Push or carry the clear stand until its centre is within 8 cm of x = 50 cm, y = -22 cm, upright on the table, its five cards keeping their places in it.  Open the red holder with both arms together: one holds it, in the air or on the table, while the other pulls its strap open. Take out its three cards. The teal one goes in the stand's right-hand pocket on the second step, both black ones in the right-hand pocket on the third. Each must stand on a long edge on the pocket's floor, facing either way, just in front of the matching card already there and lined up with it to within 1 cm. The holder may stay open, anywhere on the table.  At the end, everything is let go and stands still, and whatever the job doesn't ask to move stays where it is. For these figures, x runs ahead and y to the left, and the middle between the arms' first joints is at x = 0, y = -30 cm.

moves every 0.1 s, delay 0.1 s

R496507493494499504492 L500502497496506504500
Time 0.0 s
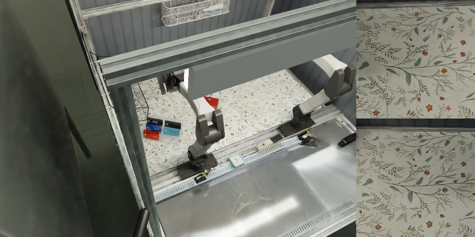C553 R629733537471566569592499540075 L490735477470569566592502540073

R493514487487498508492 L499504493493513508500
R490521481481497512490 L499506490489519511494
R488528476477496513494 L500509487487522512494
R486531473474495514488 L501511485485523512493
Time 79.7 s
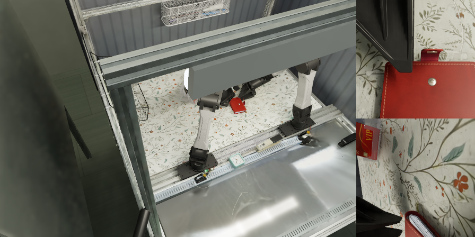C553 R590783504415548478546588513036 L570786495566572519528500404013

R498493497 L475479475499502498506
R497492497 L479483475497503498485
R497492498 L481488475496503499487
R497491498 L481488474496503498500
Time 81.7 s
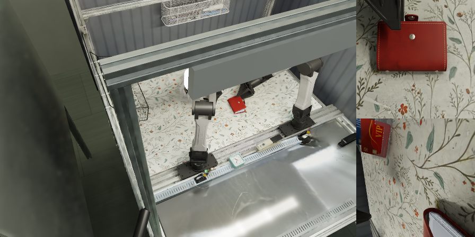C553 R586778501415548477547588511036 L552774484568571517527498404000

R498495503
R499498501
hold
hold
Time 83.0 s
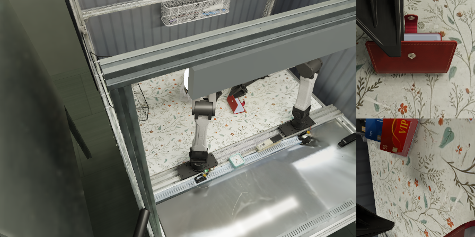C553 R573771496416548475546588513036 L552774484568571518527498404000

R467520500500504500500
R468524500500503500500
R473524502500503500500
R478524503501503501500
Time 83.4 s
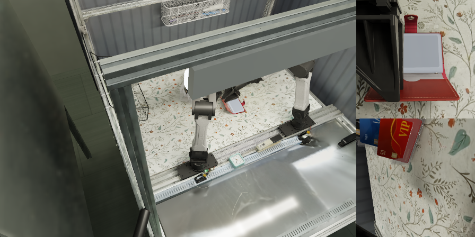C553 R562777493416549476548587512036 L552774484568571518527498404000

R484523504501503501500
R488523505501502501500
R492517504
R495512504
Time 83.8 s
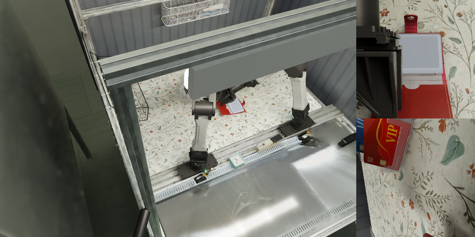C553 R559781493416549477548587511036 L552774484568571518527498404000

R499496504
R502484505
R515478507
R527473511
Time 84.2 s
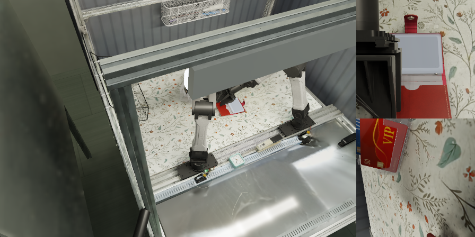C553 R559781493416549477548587511036 L552774484568571518527498404000

R533476512
R543490510
R549504502498497498500
R550512497496496497500
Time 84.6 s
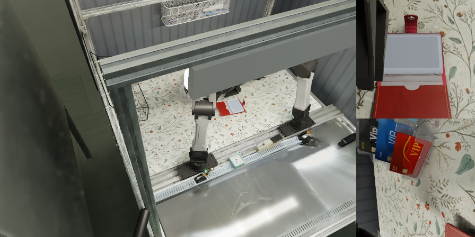C553 R567771500414547482545588513036 L552774484568571518527498404000

R538511494497496498500
R531507494498495500500
R527505494499495501500
R526504495499495501500
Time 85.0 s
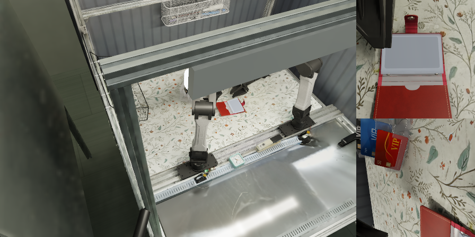C553 R577773502415549481548587511036 L552774484568571518527498404000

R525505496498497501500
R521505495498497501500
R518505493498497501500
R516504493499497501500
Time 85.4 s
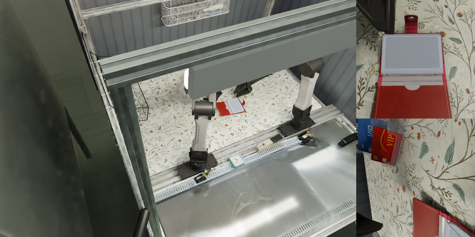C553 R583773503415549480548587512036 L552774484568571518527498404000

R516503494499497501500
R516503495499497502500
R515503495499498502500
R511503495499498502500
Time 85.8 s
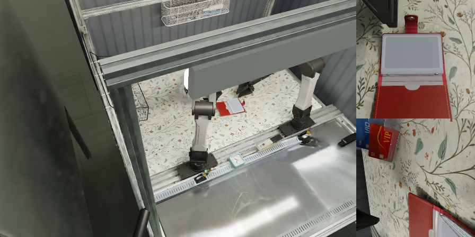C553 R586774503416549479548587512036 L552774484568571518527498404000

R508502494
R506502493498498501500
R506502494
R505502494
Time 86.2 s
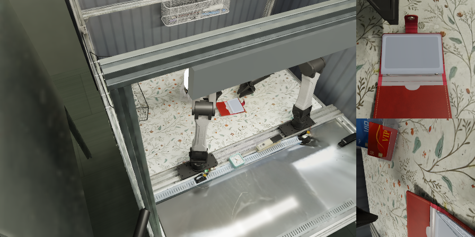C553 R587774503416549479548587512036 L552774484568571518527498404000

R505501495
R504501496
R503501497
R501500499
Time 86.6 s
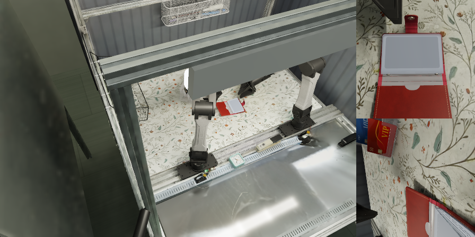C553 R588774502416548477547587512036 L552774484568571518527498404000

R501500499
hold
hold
hold
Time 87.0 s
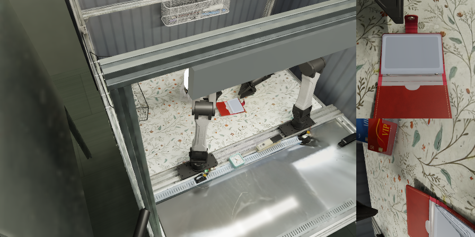C553 R588774501415548477547588512036 L552774484568571518527498404000

hold
R503505503
R505510505500499500500
R506512505
R505515504
R504515503
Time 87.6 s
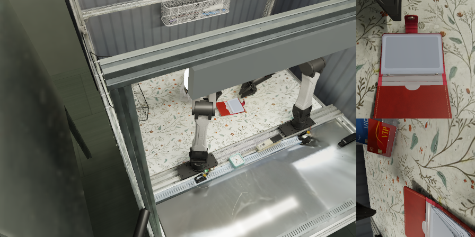C553 R590775503415548477546588513036 L552774484568571518527498404000

R503514503
R502512503
R499512502
R498513502
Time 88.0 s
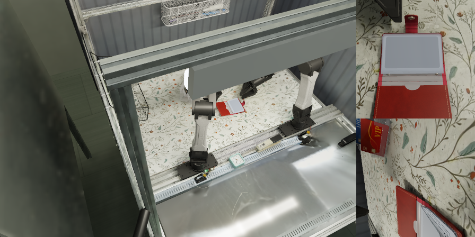C553 R591778503415548477546588513036 L552774484568571518527498404000

R497512502
R497510502
R497507502
R498506501
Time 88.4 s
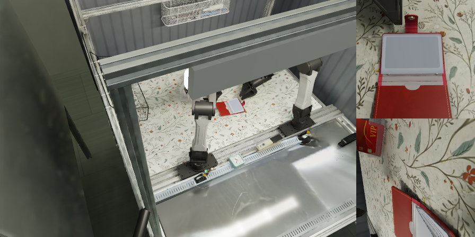C553 R591780503416548476547588512036 L552774484568571518527498404000

R498506501
R498505501
R498503501
R499501501
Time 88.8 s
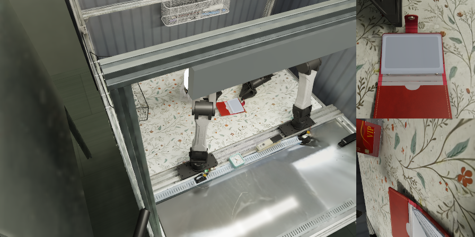C553 R591781503416548476547588511036 L552774484568571518527498404000

R499499502
R499499502
hold
hold
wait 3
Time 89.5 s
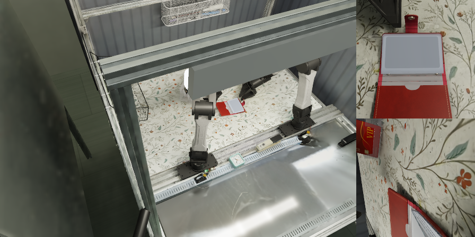C553 R591781504416548476547588512036 L552774484568571518527498404000

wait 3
R496500498
R492500497
R492500497
R492501497
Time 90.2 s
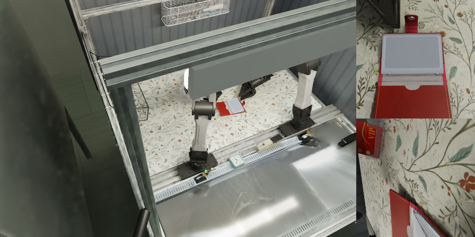C553 R590781504415548476546588513036 L552774484568571518527498404000

R493502498
R493502498
R493503498
R493503497
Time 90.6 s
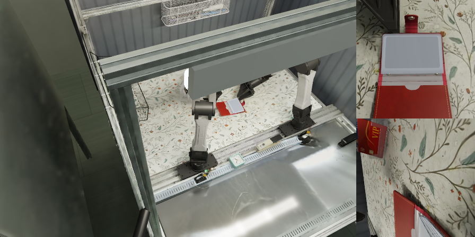C553 R588781503415547475545588513036 L552774484568571518527498404000

R493504498
R495504498
R497505499
R500505500500502497500
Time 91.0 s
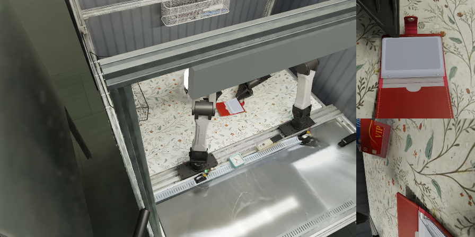C553 R585780502415546475544589513036 L552774484568571518527498404000

R501506500500502497500
R501506500500502497500
R501506500500502497500
R501505499
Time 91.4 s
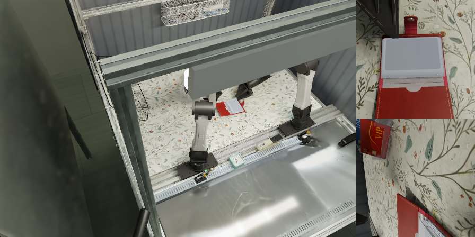C553 R585780503415547476545589513036 L552774484568571518527498404000

R501504498
R501503497
R501502497
R501501498
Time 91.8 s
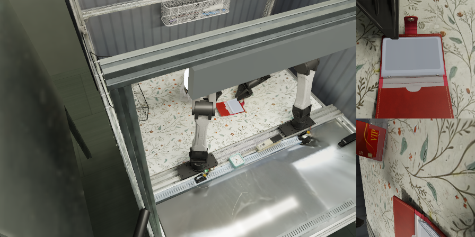C553 R585781503415548477546588513036 L552774484568571518527498404000

hold
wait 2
R503497500 L514504504501500499500
R505494501 L528508508501499497500
R506492502500499500500 L540512512501498496500
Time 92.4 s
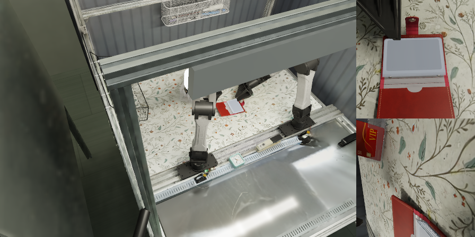C553 R585782502415548477546588512036 L554773486568571520528500404000

R506492500 L534513507499499496500
R509491502 L532519507498497496500
R512491504501498501500 L533523508497496496500
R514490506501497501500 L537525509497496496500
